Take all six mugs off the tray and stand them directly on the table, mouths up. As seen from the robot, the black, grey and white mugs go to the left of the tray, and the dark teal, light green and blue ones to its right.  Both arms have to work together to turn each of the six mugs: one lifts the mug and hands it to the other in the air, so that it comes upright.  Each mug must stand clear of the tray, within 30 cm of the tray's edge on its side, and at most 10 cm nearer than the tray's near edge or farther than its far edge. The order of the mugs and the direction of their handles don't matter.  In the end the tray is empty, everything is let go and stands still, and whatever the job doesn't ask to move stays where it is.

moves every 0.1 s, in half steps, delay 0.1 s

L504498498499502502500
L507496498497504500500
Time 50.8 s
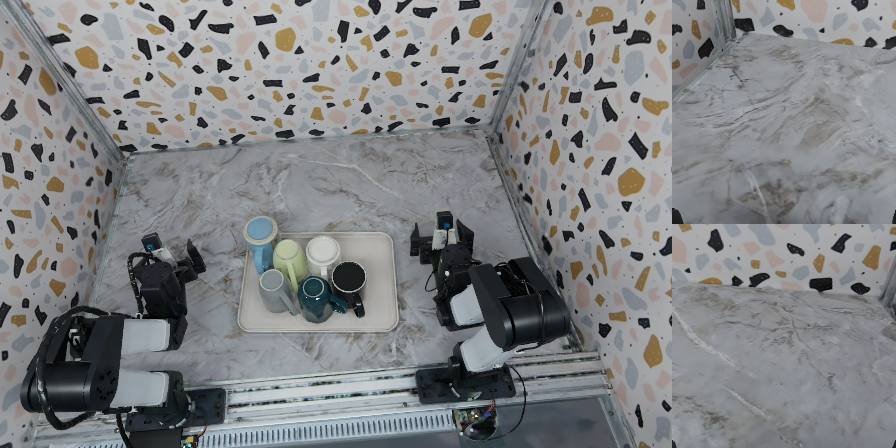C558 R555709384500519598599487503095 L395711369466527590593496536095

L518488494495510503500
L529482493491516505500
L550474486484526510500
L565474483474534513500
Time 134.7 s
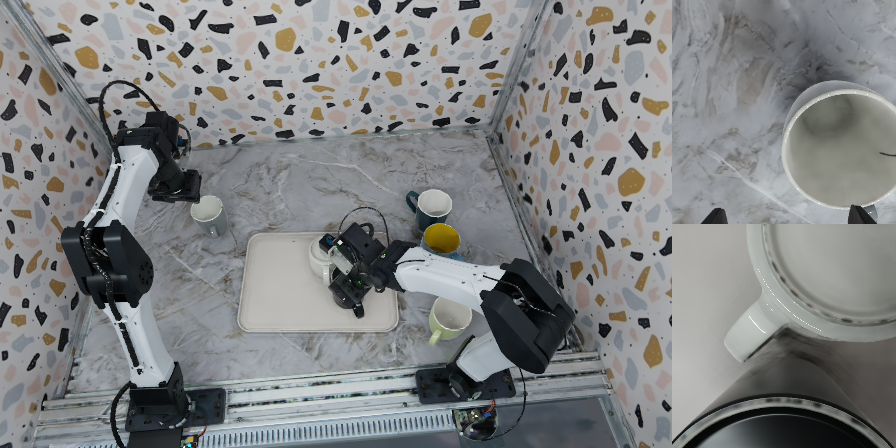C558 R501719351468591527563499578080 L404699395495598521600505501054

R501494498500500500460 L504500498501500496500
R504490498 L509498495501500493500
R508474496 L523496488501498483500
R514456496 L535488482503498474500
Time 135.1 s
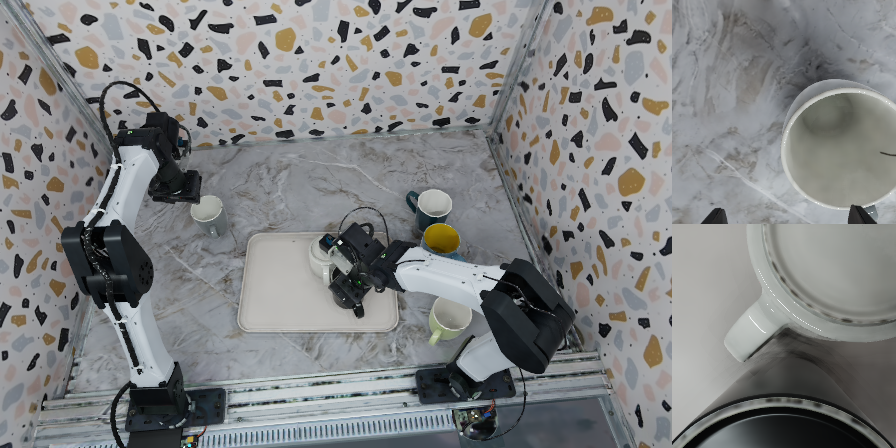C558 R501719351468591527563499578081 L404700395495598520600505501054

R518424494 L554478474507496462500
R517390498 L566460469513494452500
R504360508501502514490 L584448463518490440500
R497348516500504523490 L595442462520490431500
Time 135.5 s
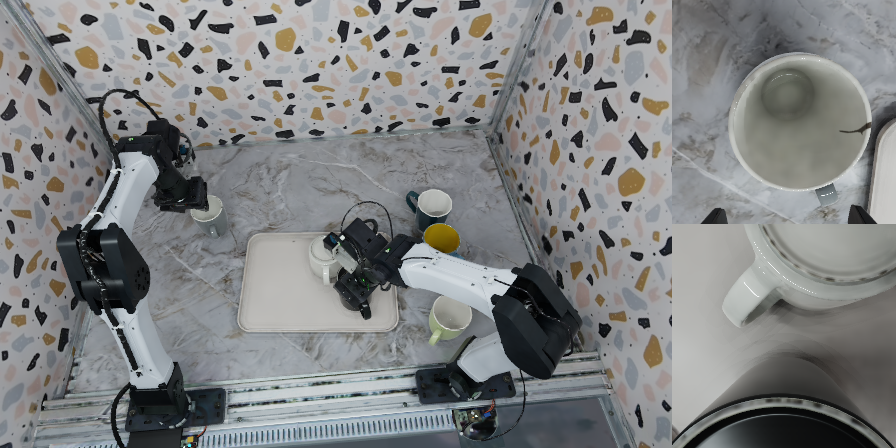C558 R505716349472593523564500577081 L410702391507598518600492503054

R495362516489508535490 L607444460519488423500
R493378515480510543490 L614442461520488415500
R486400517469514557490 L617442464521488414500
R475408521463516571490 L616436465522488412500
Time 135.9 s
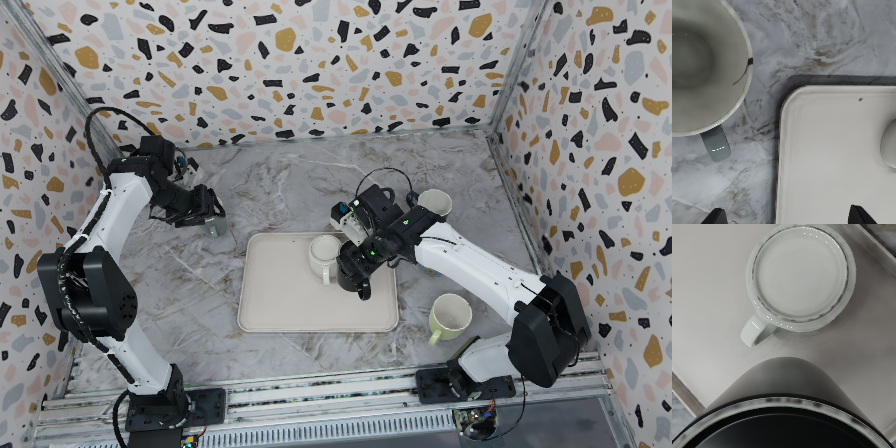C558 R505699354462590522568511573081 L424698382536590524592461509054

R463414527460518581490 L615430469522490415500
R452414531458520590490 L614426474524490416500
R444412537459520595490 L609424477524492419500
R444412540459520598490 L602424479525492422500
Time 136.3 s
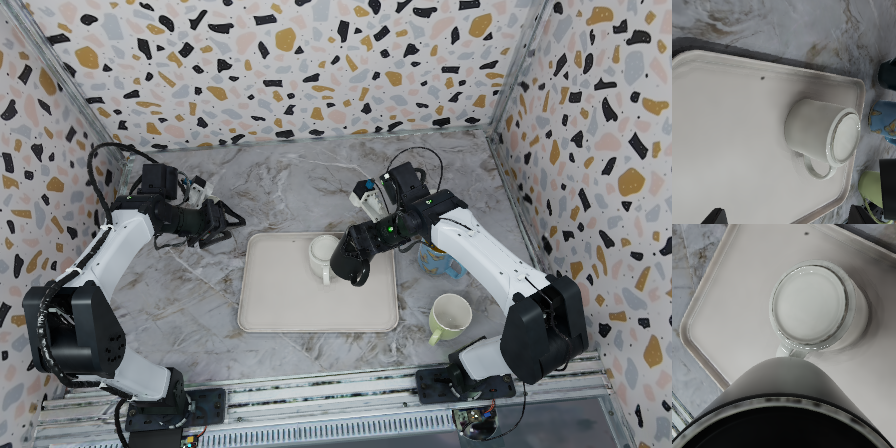C558 R506692360436576511569550552081 L441695372566567533567427514054

R449416538459518595490 L591420483525492428500
R451412538461516592490 L583418487525494430500
R457406537467516589490 L574416491526494436500
R461400538472514585490 L567416490526494439500
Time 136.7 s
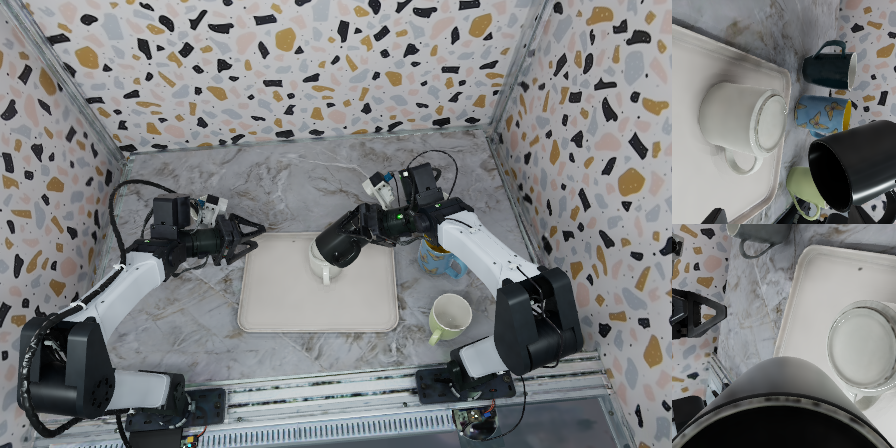C558 R501689366413549510550584524081 L455692366581543540540410515054

R468400536480512579490 L558418493527494447500
R474398535486510571490 L548418492526496452500
R479398529495506560490 L534420499527494460500
R484400523501504552490 L526426500525494466500
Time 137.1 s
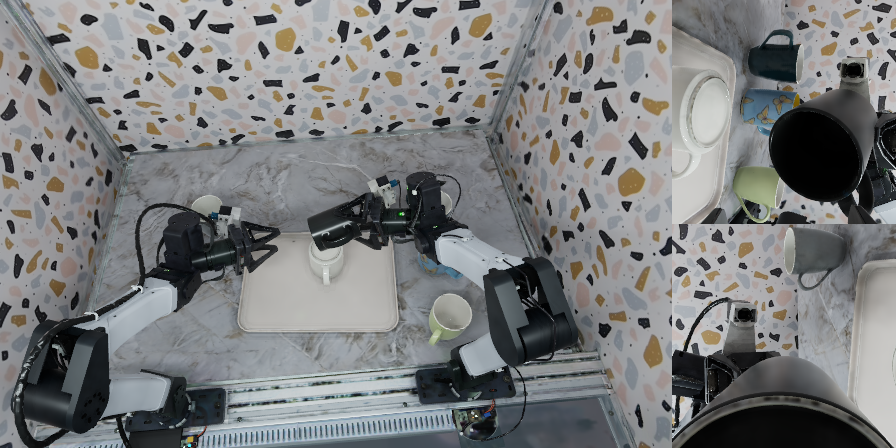C558 R497687371404522515522597499081 L464689362587523543518403514054

R490408515509502540490 L517438501523494475500
R494420508513502531490 L509450502519496482500
R496430502516500521490 L503462503514496489500
R497442500519498515490 L500472503513498493500
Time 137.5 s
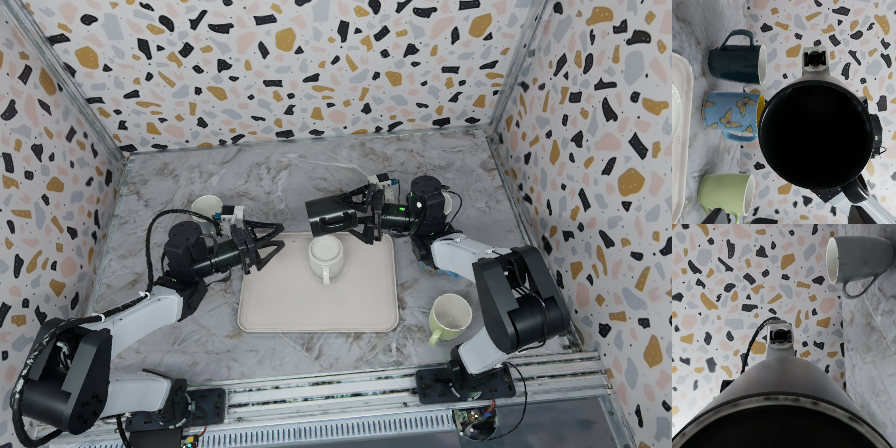C558 R496681374402508518506600492081 L467683362588511547507401509054

R497452500517498511490 L502478501512500494500
R497458500517498508490 L500482500511500496500
R497460500517498508490 L500484500510500498500
R497464500518500507490 L501486498508500499500
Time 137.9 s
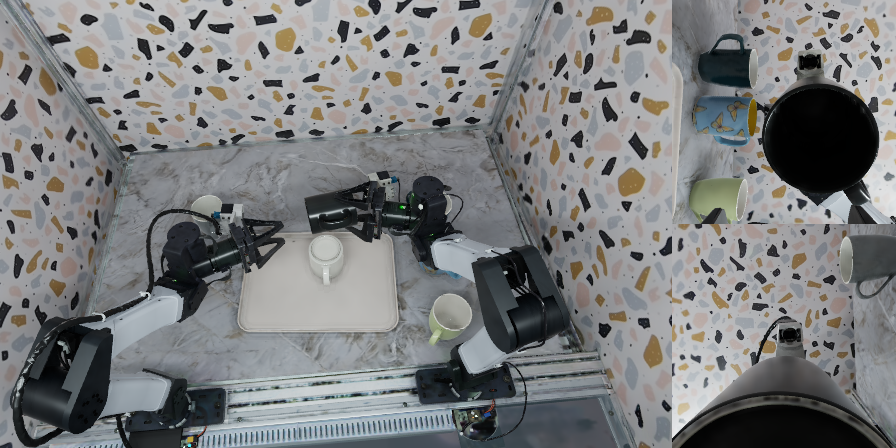C558 R496679374402504518503600493081 L467682362588508548505400507054

R497468500513500506490 L501488498506500499500
R499476502510500503490 L500492497
R500482503506500502490 L498494499
R500486503 L498494499
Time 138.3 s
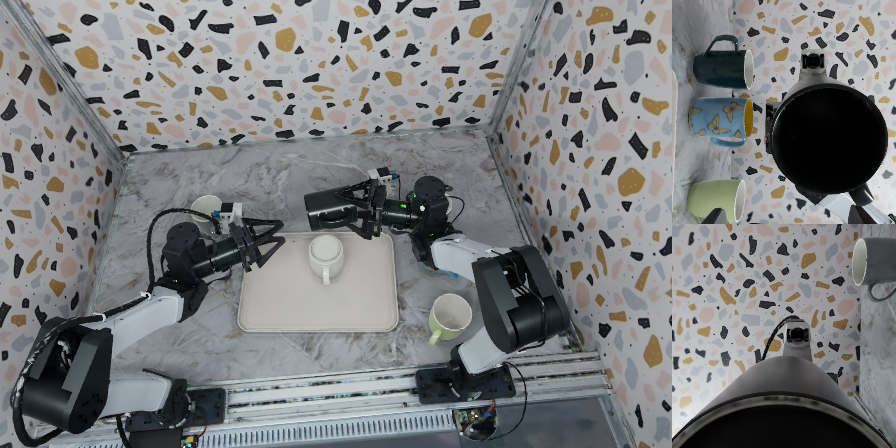C558 R496676374402501518501600498081 L467681362588507548505400505054

R499486502 L498496499
R499490502
R500494500
hold
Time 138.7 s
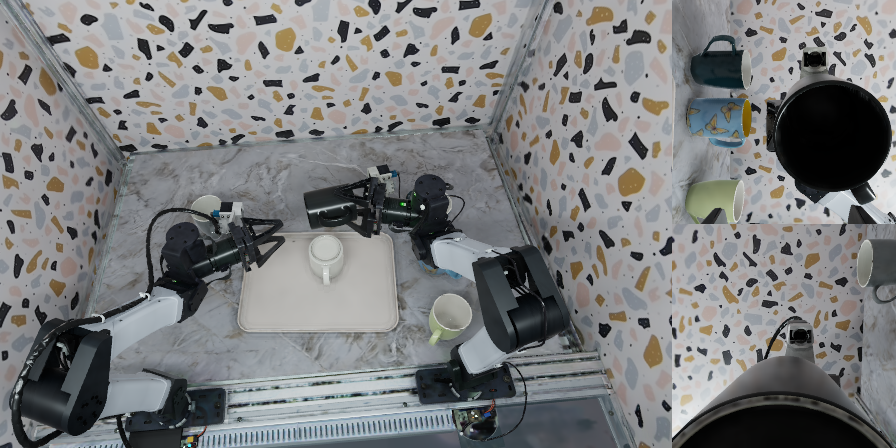C558 R495675374402501518501600499081 L467680362588506548505400504054

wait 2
L505502504
L512502507
L529504518
L543504530
L557502544
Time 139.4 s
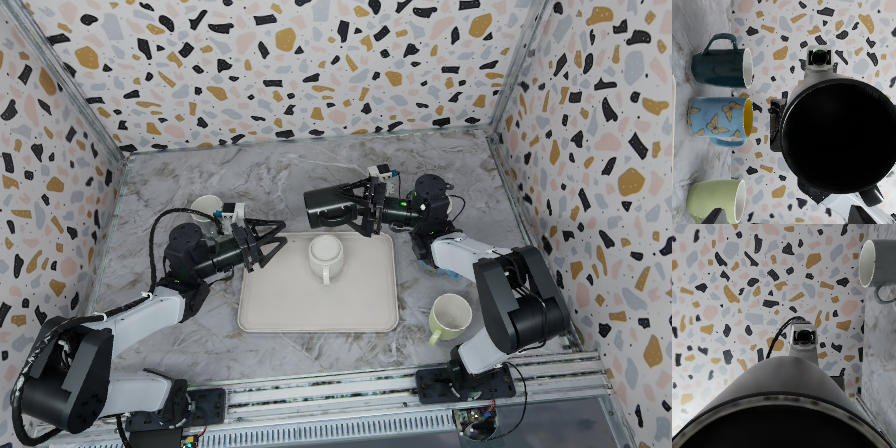C558 R495674374402500518500600500081 L470682362588507547505400505054

L562490550
L561488552505496497500
L559490551505496497500
L550492543503496497500
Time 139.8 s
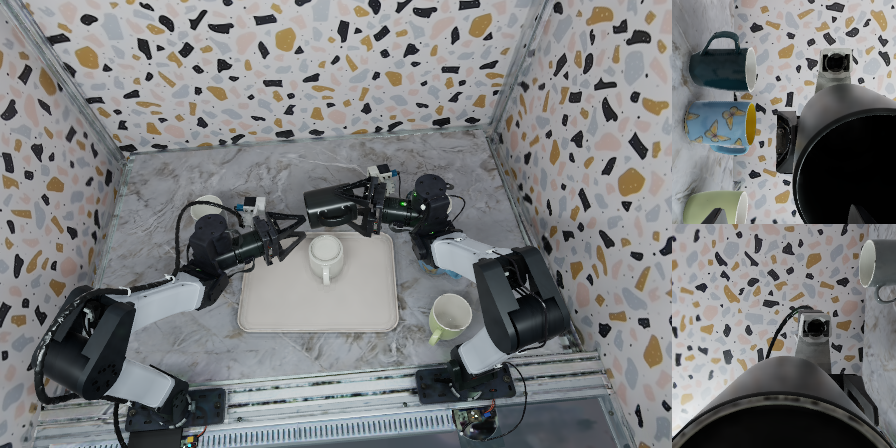C558 R495674374402500518500600500081 L478683367588508546507400505054

L544492538503496497500
L530490530503496497500
L521492525
L513494519
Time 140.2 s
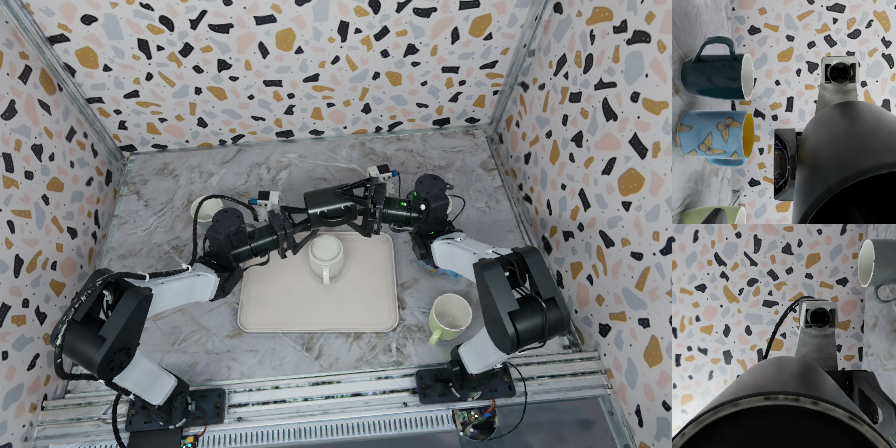C558 R495675374402501518501600500081 L485684371588508546507400504054

L510492516
L510492513
L508492512
L510492510
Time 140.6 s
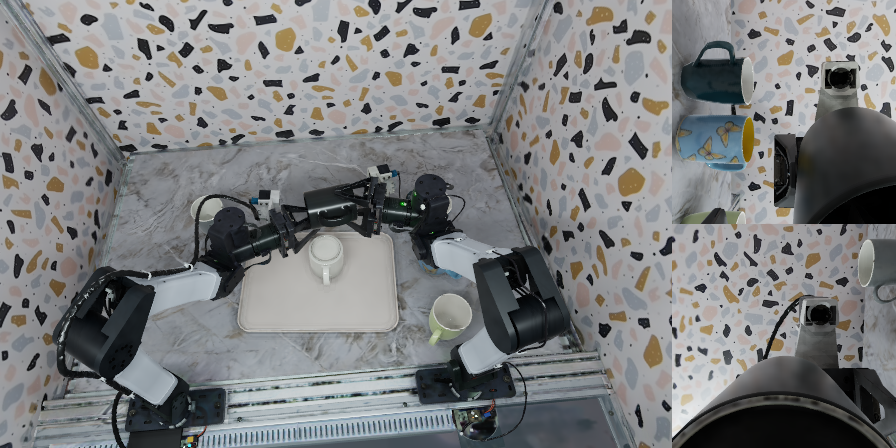C558 R495675374402501518501600499081 L486684372588508547507400504054

L510494510
L508494509
L503496505
hold
